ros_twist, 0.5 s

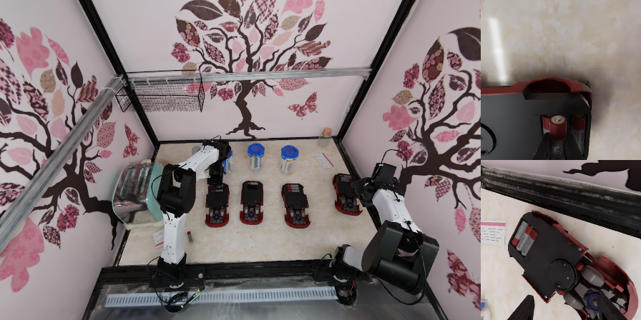R 271 -457 131, 50 -28 -82, -85 -33 -40, 55. L 364 177 83, -3 16 -99, 100 -2 -3, 13. Camera -150 49 860, 65 0 -76, -3 -100 -3

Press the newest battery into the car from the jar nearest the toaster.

right_twist: {linear: {x: 0.000, y: 0.000, z: 0.000}, angular: {x: 0.00, y: 0.00, z: 0.00}}
right_gripper: {position: 0.055}
left_twist: {linear: {x: -0.001, y: 0.000, z: -0.001}, angular: {x: 0.01, y: 0.00, z: -0.01}}
left_gripper: {position: 0.000}
